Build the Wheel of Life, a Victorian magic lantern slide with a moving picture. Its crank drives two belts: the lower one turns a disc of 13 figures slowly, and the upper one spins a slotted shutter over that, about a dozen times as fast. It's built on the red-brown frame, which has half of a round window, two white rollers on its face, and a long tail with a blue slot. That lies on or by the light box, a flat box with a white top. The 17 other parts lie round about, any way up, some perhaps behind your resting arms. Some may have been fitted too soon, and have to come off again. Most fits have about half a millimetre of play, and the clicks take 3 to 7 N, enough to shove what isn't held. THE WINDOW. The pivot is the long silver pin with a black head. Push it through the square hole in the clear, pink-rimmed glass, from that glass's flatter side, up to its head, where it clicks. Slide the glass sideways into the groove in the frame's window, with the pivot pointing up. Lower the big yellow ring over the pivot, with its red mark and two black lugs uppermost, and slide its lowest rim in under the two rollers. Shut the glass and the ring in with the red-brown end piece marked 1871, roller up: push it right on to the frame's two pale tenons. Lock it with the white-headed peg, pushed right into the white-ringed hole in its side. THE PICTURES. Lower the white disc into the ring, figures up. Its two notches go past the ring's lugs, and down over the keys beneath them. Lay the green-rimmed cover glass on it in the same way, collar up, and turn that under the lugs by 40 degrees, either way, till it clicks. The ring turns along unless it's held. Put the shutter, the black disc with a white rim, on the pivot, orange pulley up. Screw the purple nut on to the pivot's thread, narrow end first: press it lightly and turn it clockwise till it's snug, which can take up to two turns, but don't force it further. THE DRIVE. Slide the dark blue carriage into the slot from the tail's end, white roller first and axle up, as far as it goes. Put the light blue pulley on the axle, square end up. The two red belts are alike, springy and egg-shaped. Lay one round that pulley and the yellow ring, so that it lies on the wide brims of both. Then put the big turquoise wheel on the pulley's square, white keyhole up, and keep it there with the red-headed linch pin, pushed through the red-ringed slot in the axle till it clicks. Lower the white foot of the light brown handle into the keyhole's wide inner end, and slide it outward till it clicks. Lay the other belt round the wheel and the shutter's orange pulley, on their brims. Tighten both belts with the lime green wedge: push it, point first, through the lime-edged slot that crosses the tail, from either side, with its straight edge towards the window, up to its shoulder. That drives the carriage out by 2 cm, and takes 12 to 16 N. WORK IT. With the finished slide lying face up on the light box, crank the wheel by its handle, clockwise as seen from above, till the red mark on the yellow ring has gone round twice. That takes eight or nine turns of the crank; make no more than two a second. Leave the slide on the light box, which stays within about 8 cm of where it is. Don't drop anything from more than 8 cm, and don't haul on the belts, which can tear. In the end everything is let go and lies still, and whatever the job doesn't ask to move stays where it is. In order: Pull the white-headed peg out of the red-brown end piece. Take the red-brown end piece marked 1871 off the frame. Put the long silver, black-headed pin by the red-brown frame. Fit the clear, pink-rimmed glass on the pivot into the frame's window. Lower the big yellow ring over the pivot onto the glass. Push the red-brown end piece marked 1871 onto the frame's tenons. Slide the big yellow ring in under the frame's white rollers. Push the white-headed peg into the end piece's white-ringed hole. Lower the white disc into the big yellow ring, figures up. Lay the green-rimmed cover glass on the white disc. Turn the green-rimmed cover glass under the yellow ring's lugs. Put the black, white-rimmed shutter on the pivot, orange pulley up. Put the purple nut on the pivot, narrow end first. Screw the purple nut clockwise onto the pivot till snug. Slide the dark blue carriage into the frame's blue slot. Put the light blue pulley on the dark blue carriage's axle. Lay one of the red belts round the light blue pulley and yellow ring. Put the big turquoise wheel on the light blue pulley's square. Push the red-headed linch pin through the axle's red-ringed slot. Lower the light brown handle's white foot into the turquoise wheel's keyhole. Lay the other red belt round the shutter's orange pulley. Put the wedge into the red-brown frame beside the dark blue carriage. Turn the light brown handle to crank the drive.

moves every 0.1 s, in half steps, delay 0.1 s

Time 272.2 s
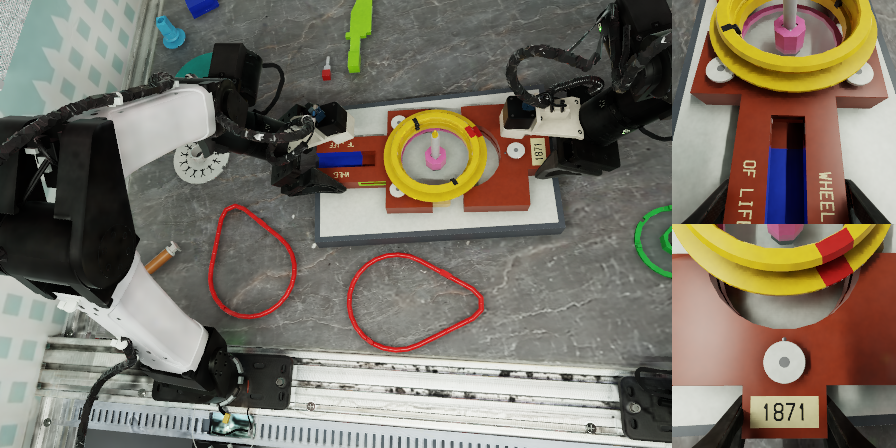C569 R538670326449586503504499600050 L472668330571571498495502400072

hold
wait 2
R496500502
R492500503500502500500
R492500501
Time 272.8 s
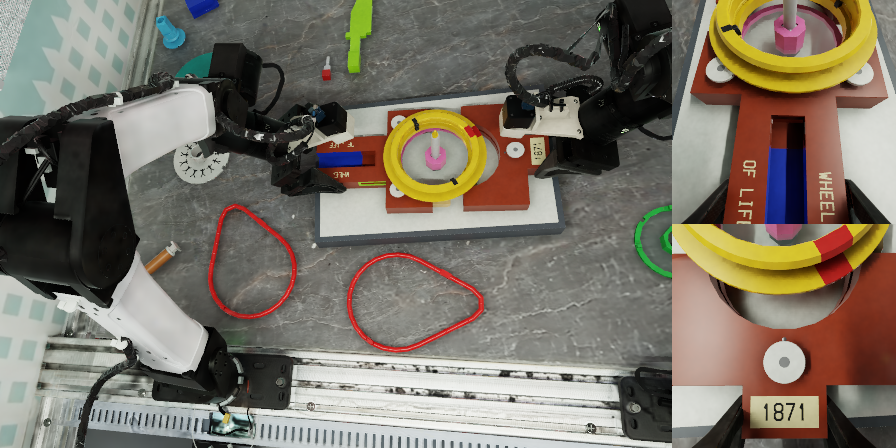C569 R538670327449586503504499600050 L472668330571571498495502400072

R490500499
R490500499
R488500501
R486500501
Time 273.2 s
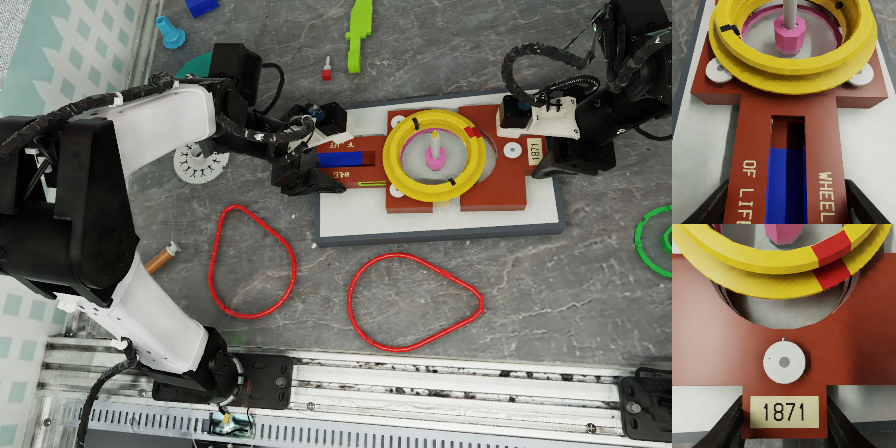C569 R537670326449586502504500600050 L472668330571571498495502400072

R484500501
R482500503
R482500503
R482500503
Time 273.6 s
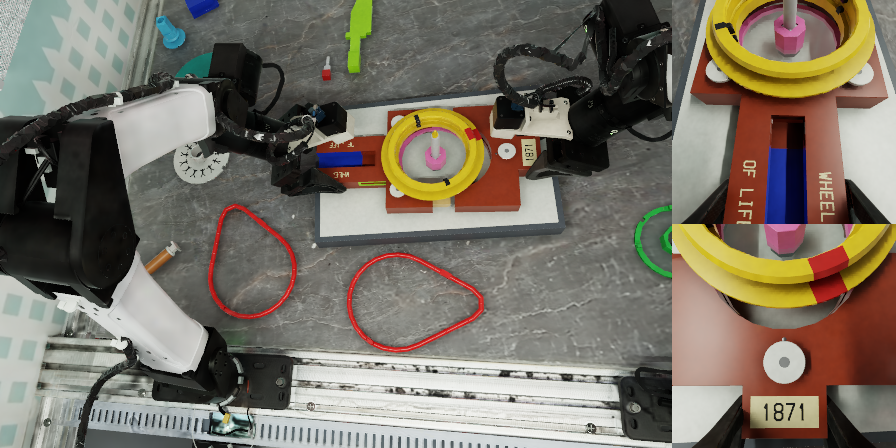C569 R535670326449586502504500600050 L472668330571571498495502400072

R482500503
R480500501
R478500501
R478502501
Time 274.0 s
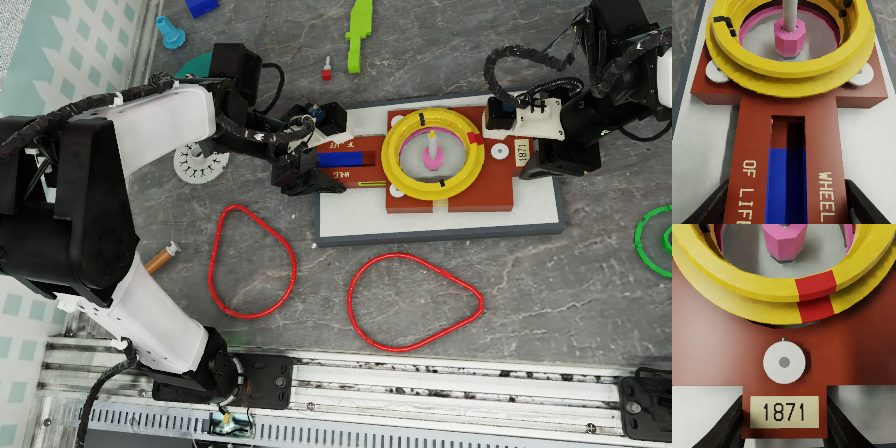C569 R533670326450586502504500600050 L472668330571571498495502400072

R476500502
R476500502
R476500502
R478502501
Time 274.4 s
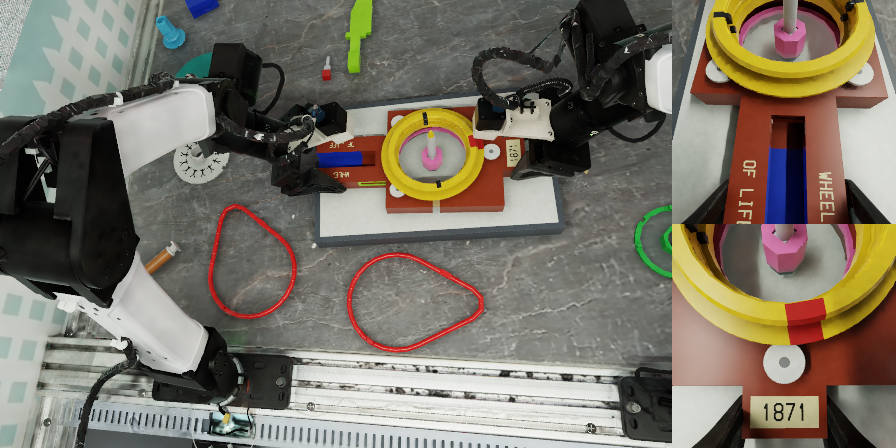C569 R530670326450586502504500600050 L472668330571571498495502400072

R478500501
R482500501
R486500501
R490502501
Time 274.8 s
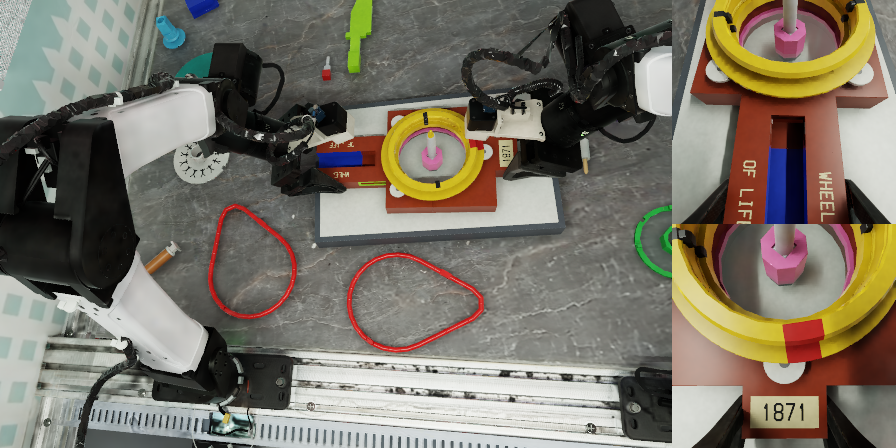C569 R528670326450586503504500600050 L472668330571571498495502400072

R490500501
R492500501
R492502501
R492500501
R492500501
R492500501
R492500501
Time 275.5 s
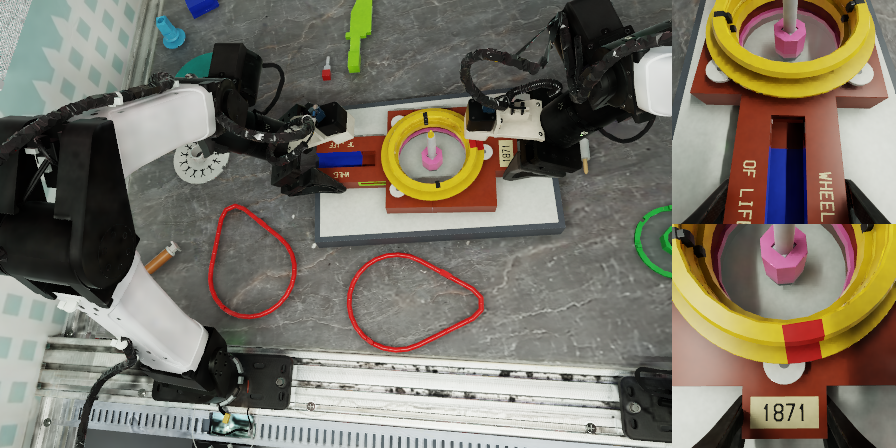C569 R528670326450587503505500600050 L471668330571571498495502400072

R496500500500500502518
R498500500500500500518
R504502500500500500510
R512504501
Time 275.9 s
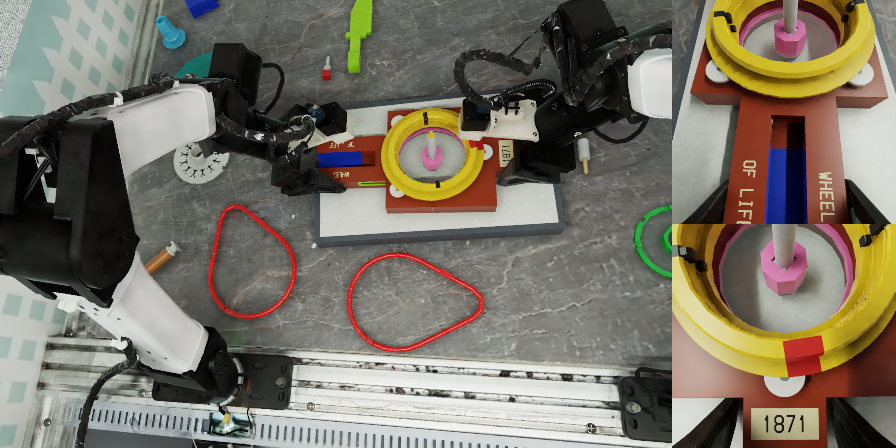C569 R526669327450586503505499600067 L472668330571571498495502400072

R514504499
R514506497
R514506497
R514506497
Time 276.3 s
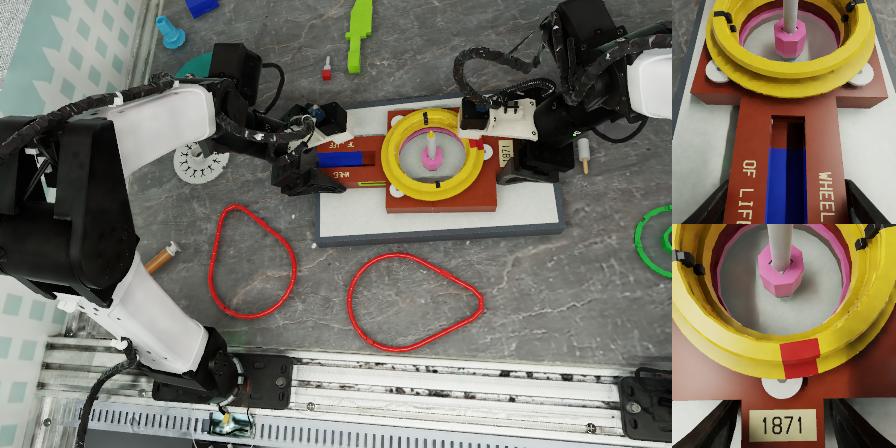C569 R526669327450586504505499600067 L472668330571571498495502400072

R512506495
R512506495
R510506495
R510506493
R505506492
R503504492
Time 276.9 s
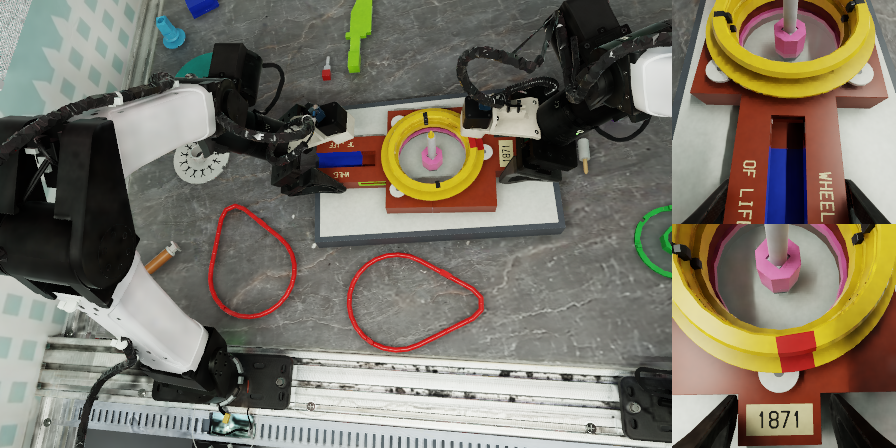C569 R527669327450586504505498600067 L472668330571571498495502400072

R502504494
R502502496
hold
hold
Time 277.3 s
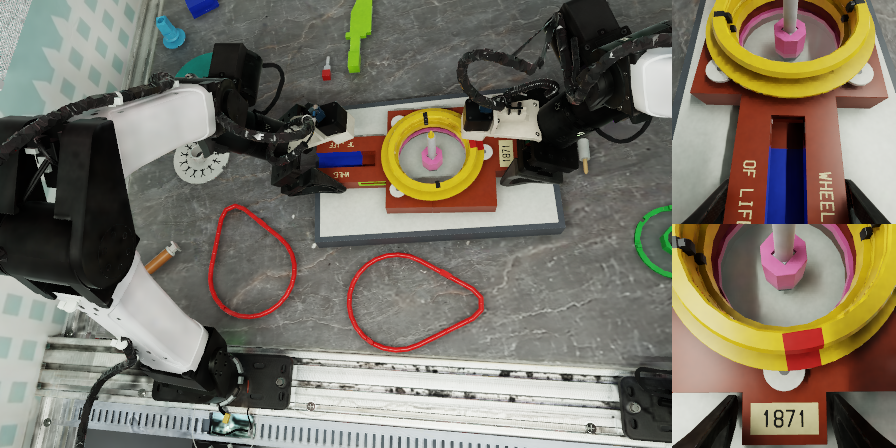C569 R527670326450587503505499600067 L472668330571571498495502400072

hold
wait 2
R515478491494502498500
R533456482490506495500
R542446493487520491500
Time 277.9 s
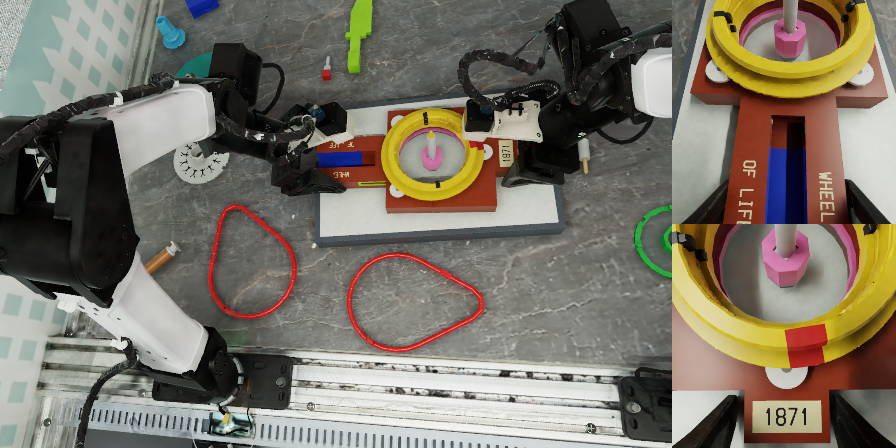C569 R529670325451587500506503600067 L472668330571571498495502400072

R539434511493534490500
R531444520497544488493
R528458522497550486493
R527472520495552484492
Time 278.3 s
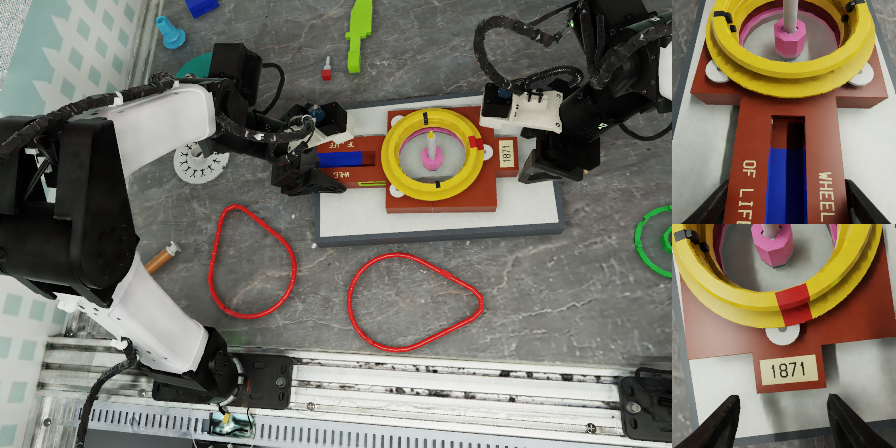C569 R534665325455589502522509597061 L472668330571571498495502400072

R529480520495554484500
R529480518495554484494
R531480516497554484500
R531480514497554486494
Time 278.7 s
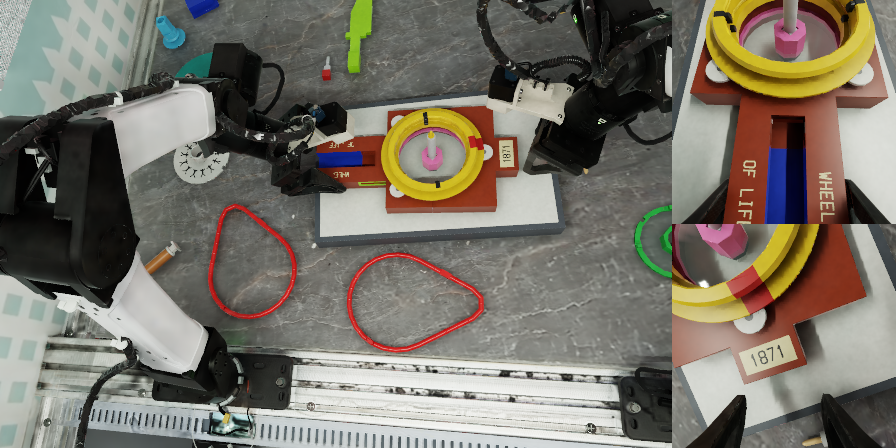C569 R537665327462592506544512589053 L472668330571571498495502400072

R533482512497554486500
R531484512499554486494
R531484514501556486500
R531484514501556486494
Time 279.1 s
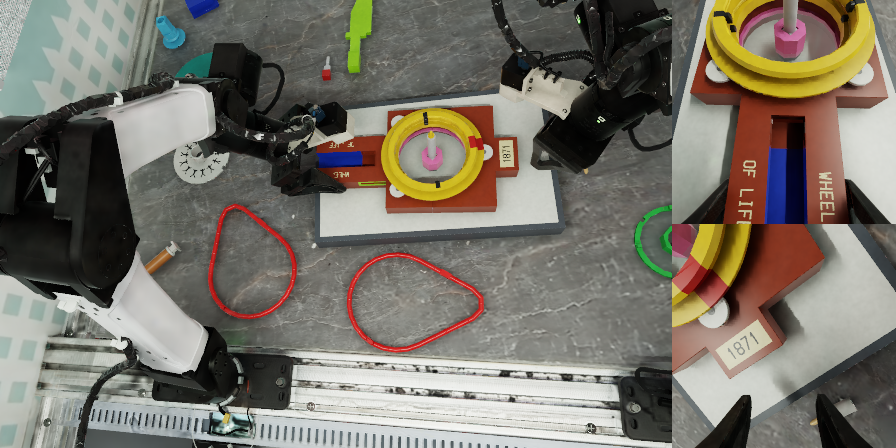C569 R541666326470595509564513575046 L472668330571571498495502400072

R529482516503556488500
R529480518505556488494
R531480518507556489500
R529480518509554489495
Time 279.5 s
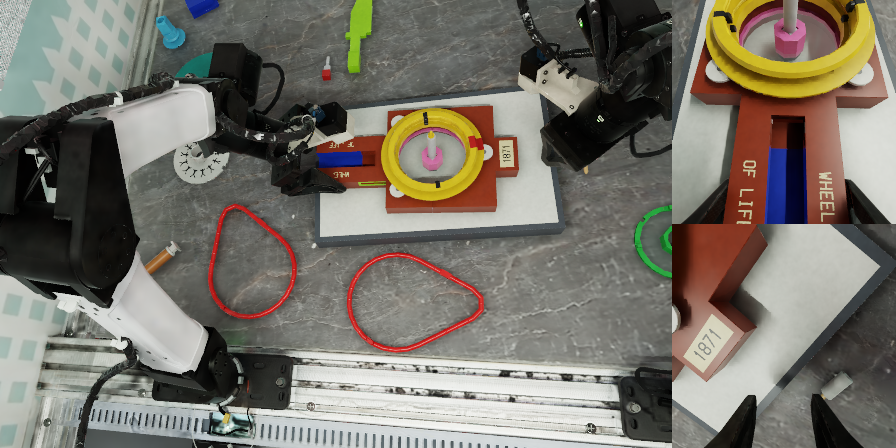C569 R545666327479597511582511557038 L472668330571571498495502400072

R527480518511552491500
R525478520513550491495
R526478522513550491500
R526478524515550491500
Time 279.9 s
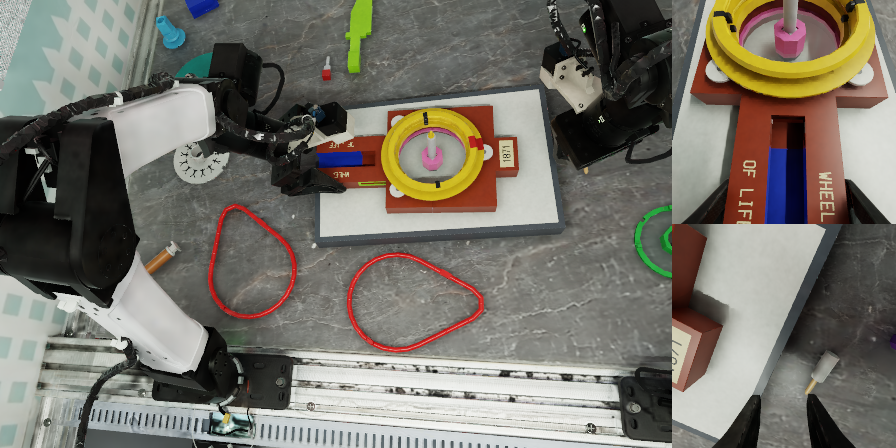C569 R549667327486598514593508537032 L472668330571571498495502400072

R526478524515550491500
R526478522516548493500
R524476522518546493500
R517476521518536495500
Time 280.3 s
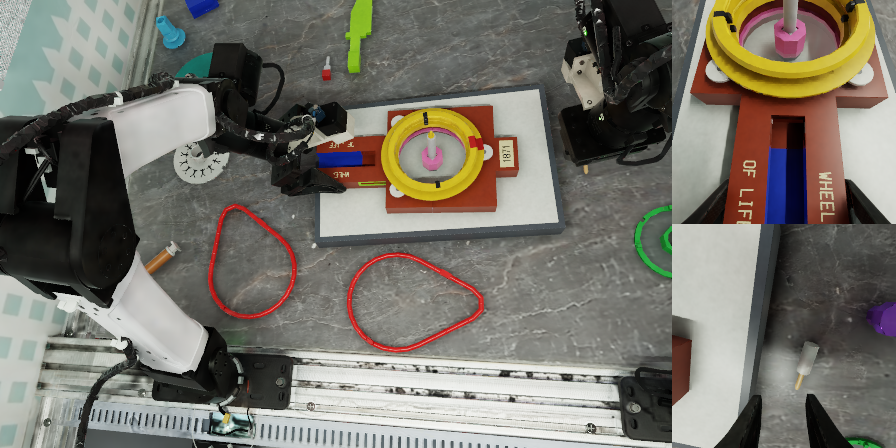C569 R553668327493598516599505516032 L472668330571571498495502400072

R520476523518536493500
R520476523520538493500
R518476523518534493500
R511474521518526495500
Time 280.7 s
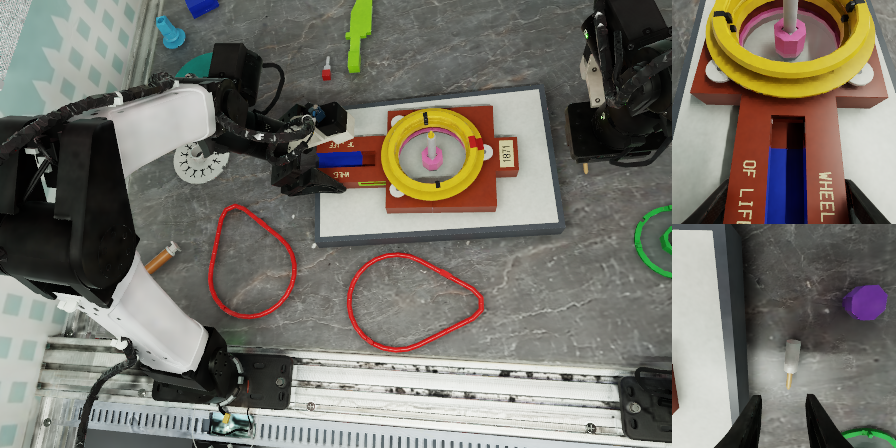C569 R555668327498598518600502501032 L472668330571571498495502400072

R505472522518516497500
R503472520516510497500
R501472520516506497500
R501474520516504497500
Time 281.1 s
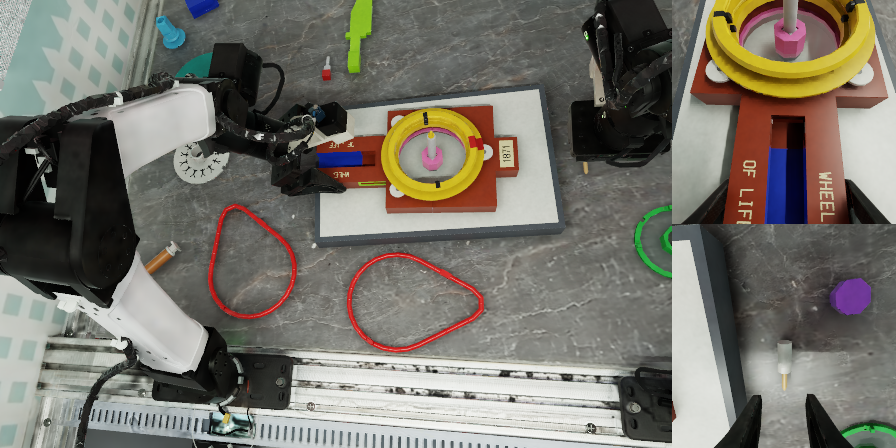C569 R556668328500598519600501496032 L472668330571571498495502400072

R501476518514504497500
R501484514510502497500
R501494508
R500498504
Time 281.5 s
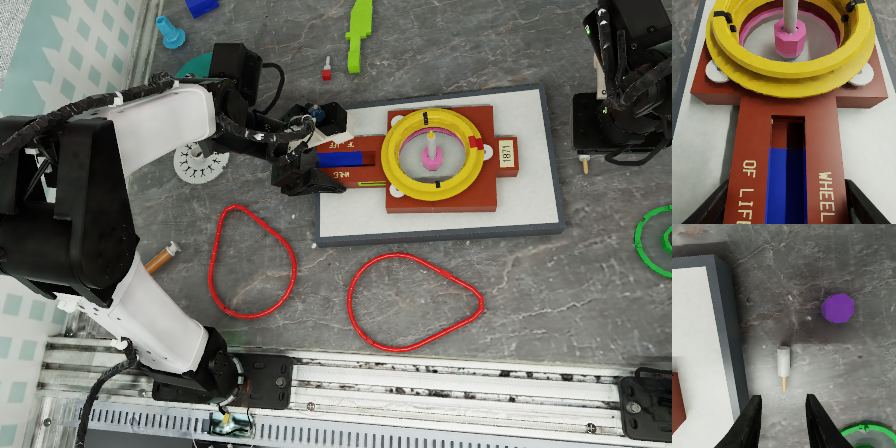C569 R556665330502597525600500494032 L472668330571571498495502400072

hold
hold
hold
R499520510
R499538516
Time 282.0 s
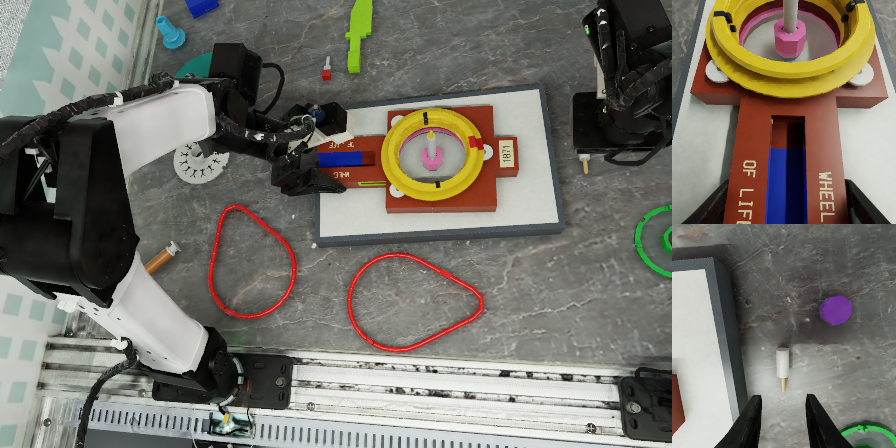C569 R556665330502597526600500494032 L472668330571571498495502400072

R499550518
R501558512
R502558506
R502550504
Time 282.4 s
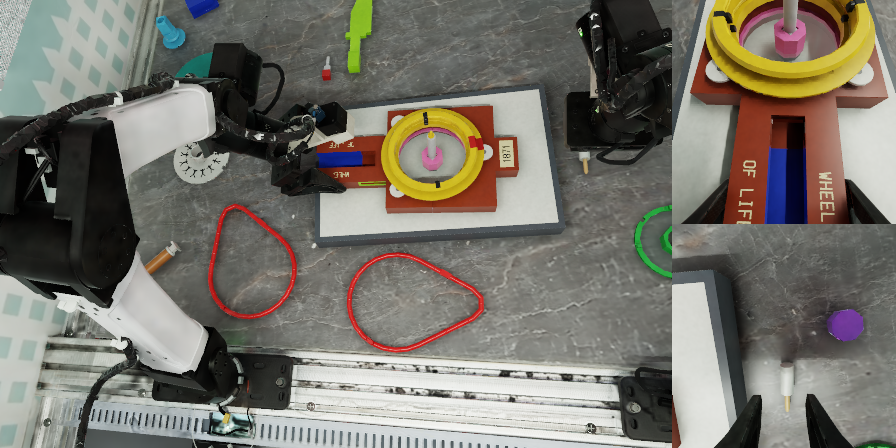C569 R555669333501596527600500494032 L472668330571571498495502400072

R504544504
R504542502
R506542500
R506544498494498498500
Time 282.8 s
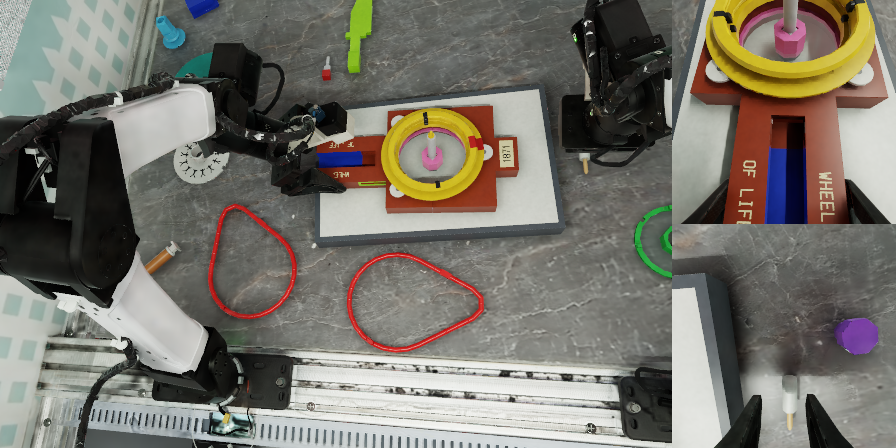C569 R555672335501596529600501494032 L472668330571571498495502400072

R508544495494498498500
R508538495494498498500
R508530493494498498500
R508526493494498498500
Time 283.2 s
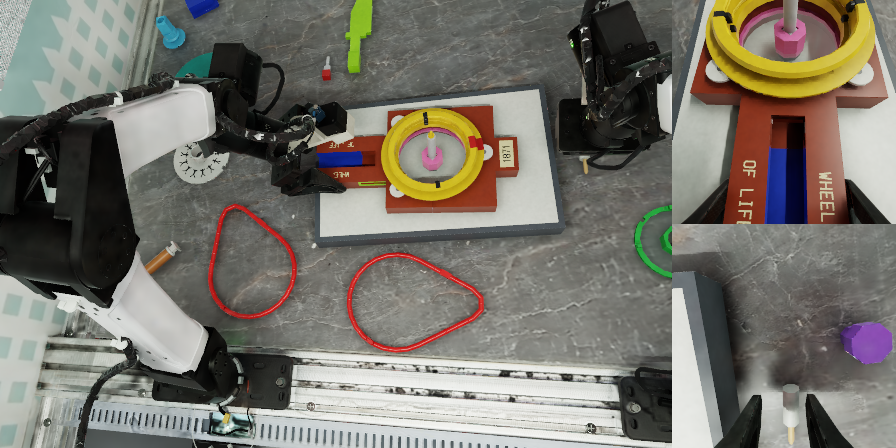C569 R555675335501596529600501494032 L472668330571571498495502400072

R507526491492498499500
R509526491492498499500
R509526489492498499500
R507522489492498499500
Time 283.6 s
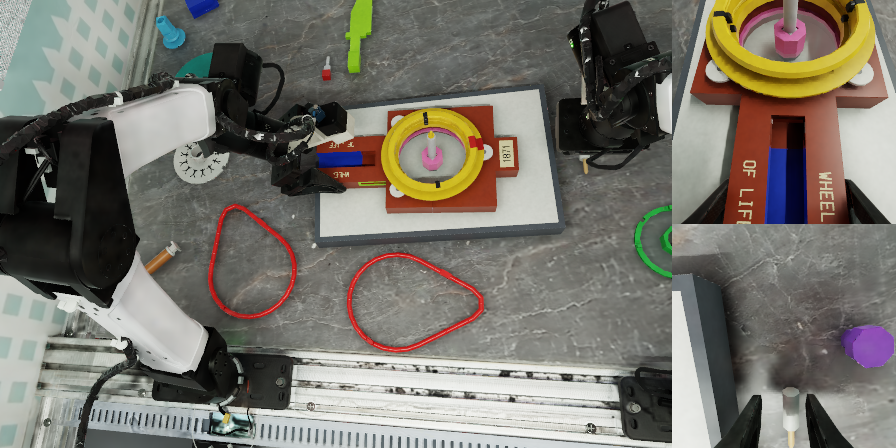C569 R556676335502596528600500494032 L472668330571571498495502400072

R503514492
R498506496
hold
hold
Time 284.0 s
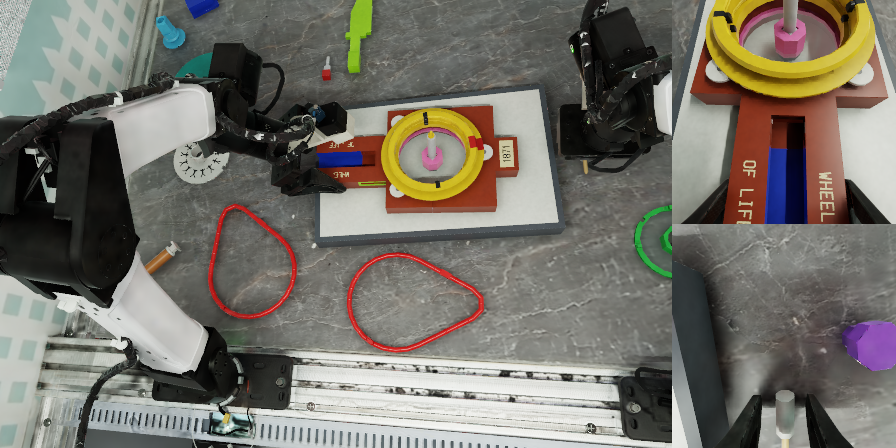C569 R556678334502597526600500495032 L472668330571571498495502400072

hold
hold
hold
R502500500500500500467
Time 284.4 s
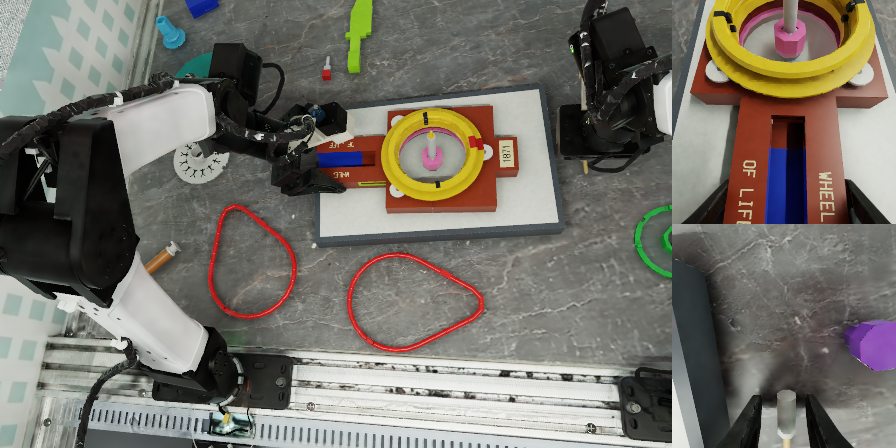C569 R556678334501597526600500495032 L472668330571571498495502400072

R502500500500500500467
R500500500500500500488
R502500500500500500488
R500500500500500500488
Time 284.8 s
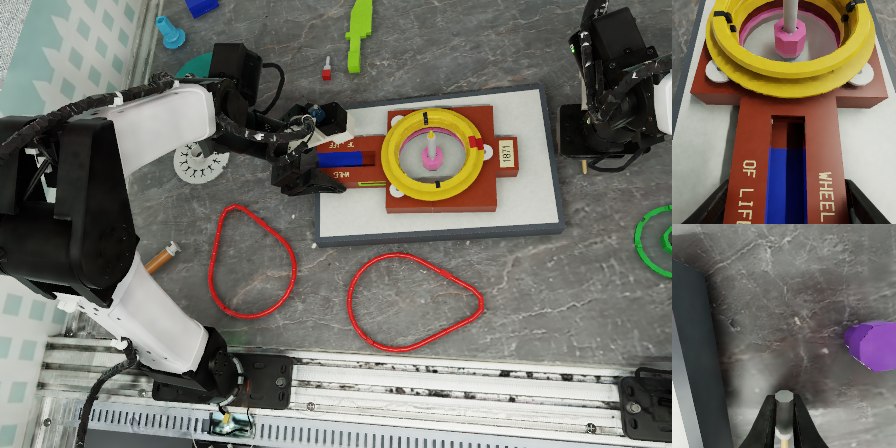C569 R556678334501597526600500495012 L472668330571571498495502400072

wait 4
R503476486492502499490
R504454470486504495490
R475428492488504497490
R445404524
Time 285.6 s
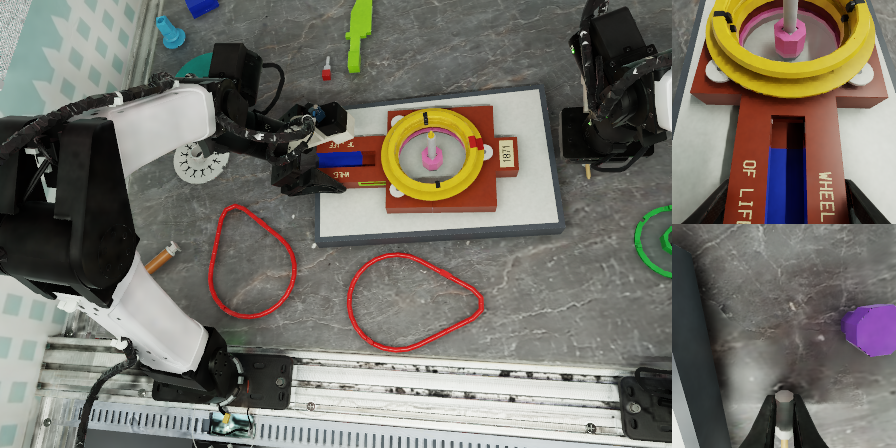C569 R557676331503598518600498495012 L472668330571571498495502400072

R427408547504502502490
R427436545504502500490
R438468532
R459482521496506494490
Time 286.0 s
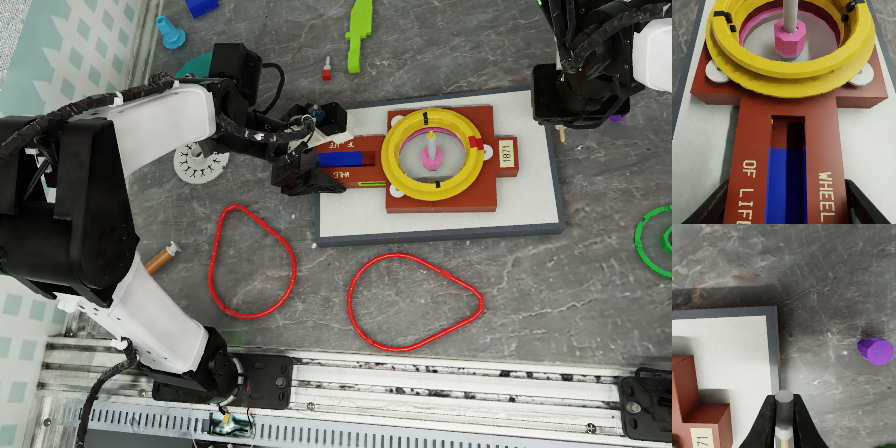C569 R544664341500597523600500497012 L472668330571571498495502400072

R452478529500506496490
R446474536504504498490
R431474549504504498490
R444480538
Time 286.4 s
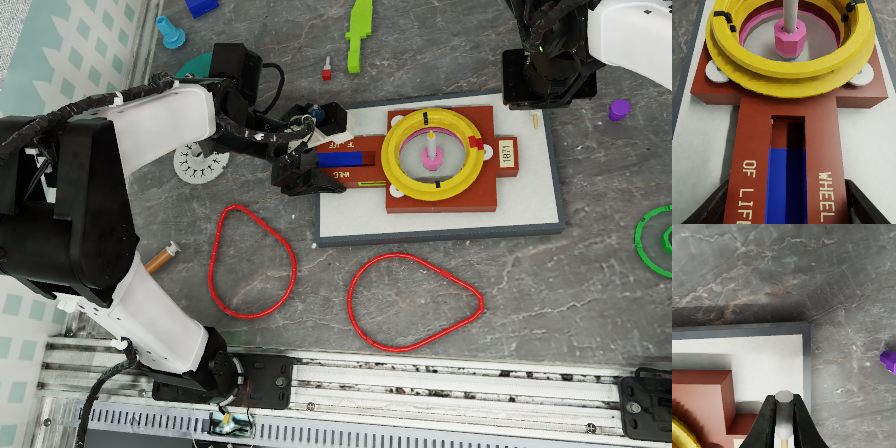C569 R535662347501597522600500498012 L472668330571571498495502400072

R446486536504506498490
R446490534502506498490
R433490547504506498490
R444492536504506500490
